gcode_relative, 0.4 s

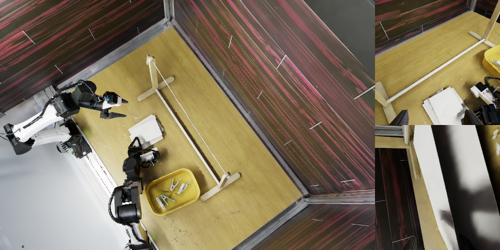R 240 109 33, 55 76 -35, -21 -29 -94, 40. L 275 198 290, 69 -57 -45, -64 -77 0, 54. Camera 261 -276 1675, 13 19 -97, 82 -58 0

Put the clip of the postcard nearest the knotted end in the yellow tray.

T1 G91 G1 X-12.7 Y-17.2 Z68.6 A0.3 B0.2 C-0.2 S40.4
T2 G91 G1 X0.3 Y0.0 Z0.5 A0.0 B-0.1 C0.0 S54.7
